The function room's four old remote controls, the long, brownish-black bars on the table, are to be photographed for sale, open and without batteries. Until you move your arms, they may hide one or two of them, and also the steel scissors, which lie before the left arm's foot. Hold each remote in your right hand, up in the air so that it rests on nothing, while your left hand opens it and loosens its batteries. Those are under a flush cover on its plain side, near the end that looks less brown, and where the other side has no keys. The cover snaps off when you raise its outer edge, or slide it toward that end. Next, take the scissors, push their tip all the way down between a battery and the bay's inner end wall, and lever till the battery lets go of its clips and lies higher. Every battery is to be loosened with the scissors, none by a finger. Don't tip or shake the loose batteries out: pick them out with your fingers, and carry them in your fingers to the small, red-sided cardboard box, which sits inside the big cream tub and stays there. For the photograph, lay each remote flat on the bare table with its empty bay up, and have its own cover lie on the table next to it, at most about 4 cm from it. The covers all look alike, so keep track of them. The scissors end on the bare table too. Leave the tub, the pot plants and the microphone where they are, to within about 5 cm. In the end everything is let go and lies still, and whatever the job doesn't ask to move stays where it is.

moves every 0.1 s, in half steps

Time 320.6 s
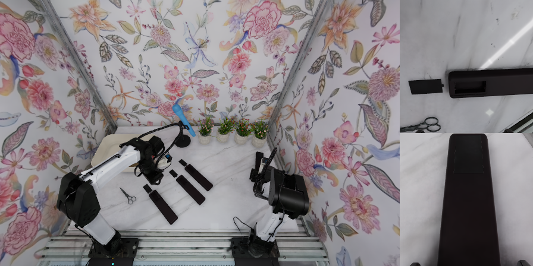C547 R590717374522559578596500473071 L446688344505600495570493429060

R499514503
R496512499
R494512495
R496514493
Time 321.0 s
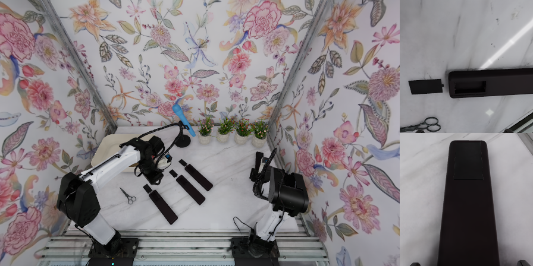C547 R591716375522557579596500474071 L446688344505600495570493429060

R496516493
R495516491
R495516491
R495514491
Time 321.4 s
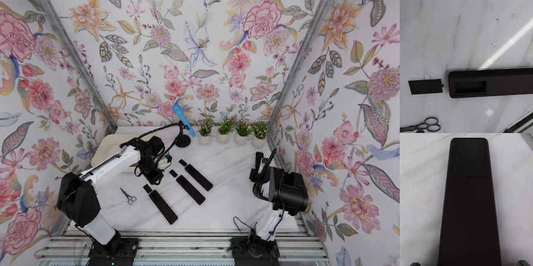C547 R590717375522557579597499474071 L446688344505600494570493429060

R496508495
R497504497
R499504496
R499504496
R499504496
R499504496
R499504496
R499504496
R499504496
R499504496
R499504496
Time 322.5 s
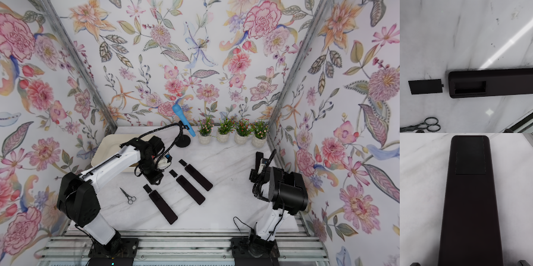C547 R590718375521557579597500474071 L446688344505600494570493429060

R499502498498500501460 L500500500500500500523
R499500498498500501460 L500500500500500500523
R501500497498500501460 L500500500500500500512
R501500497498502501460
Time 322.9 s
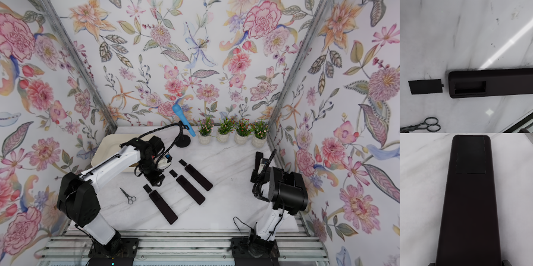C547 R590718375521557580597500475046 L446688344505600494570493429082

R501500497498502501460
R501498497498502501460
R501456497
R501412497
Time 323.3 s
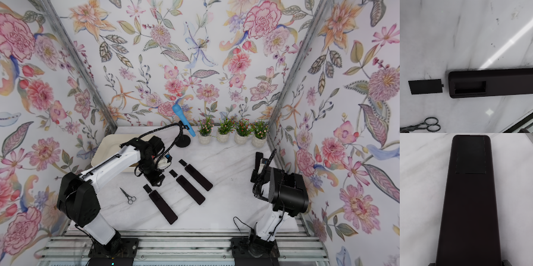C547 R589716373520559578597500475046 L446688344505600494570493429082

R499374498
R501348510506498498490
R465366501508486498490
R428398477504476499490
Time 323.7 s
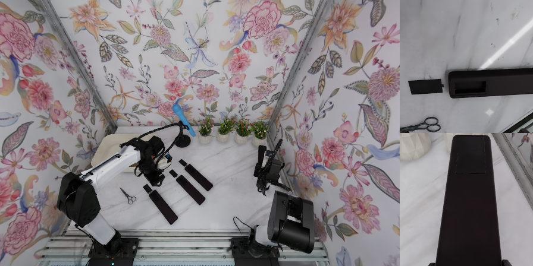C547 R589698373520558579597500475046 L446688344505600494570493429082

R382446454501462502490
R362474443503454501490
R356492437503452501490
R357492441506452500490
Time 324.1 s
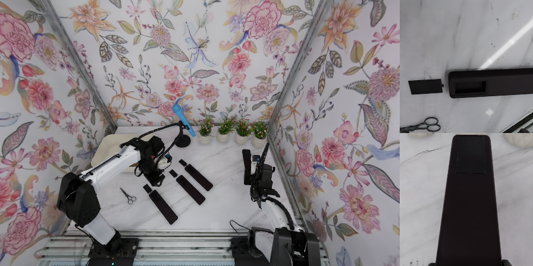C547 R565695361499561579600501500046 L446688344505600494570493429082

R360478448511452501490
R362472449513454502490
R365472451513458502490
R368474450514460504490
